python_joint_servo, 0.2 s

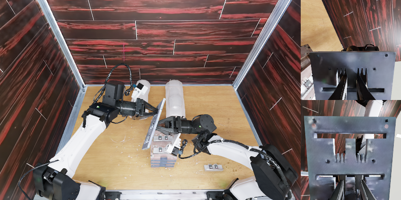R joints 39 84 44 63 -53 -92, 213 38 328, -7 97 22, -32 -23 92, 23. L joints -21 80 78 -32 62 -40, 268 41 345, 3 -96 -26, -31 -26 91, 12. Camera -111 57 890, 63 0 -78, 0 -100 -1
right.servo_j([0.684, 1.472, 0.764, 1.094, -0.930, -1.608])
right.gripper.move(0.023)
left.servo_j([-0.373, 1.388, 1.358, -0.561, 1.084, -0.701])
left.gripper.move(0.012)

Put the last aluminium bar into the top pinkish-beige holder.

right.servo_j([0.636, 1.418, 0.673, 1.147, -0.975, -1.576])
left.servo_j([-0.373, 1.388, 1.358, -0.561, 1.086, -0.701])
left.gripper.move(0.000)
